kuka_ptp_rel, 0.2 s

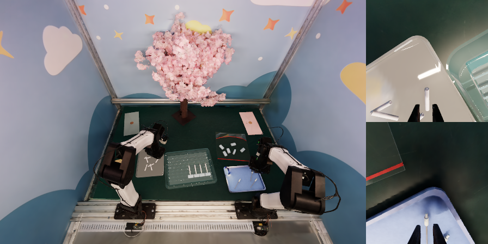R joints -12 80 43 -53 0 14, 201 -351 33, -1 -1 -100, -45 -90 1, 17. L joints -16 100 64 -54 0 9, 287 223 38, 0 0 -100, -44 -90 0, 16. Camera -128 66 883, 63 0 -77, 0 -100 0

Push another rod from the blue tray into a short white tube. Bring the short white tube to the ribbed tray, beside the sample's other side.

R: GRIP(17.1)
L: PTP_REL {A1 0.05, A2 0.07, A3 -0.09, A4 0.06, A5 0.00, A6 0.05}
L: GRIP(17.2)
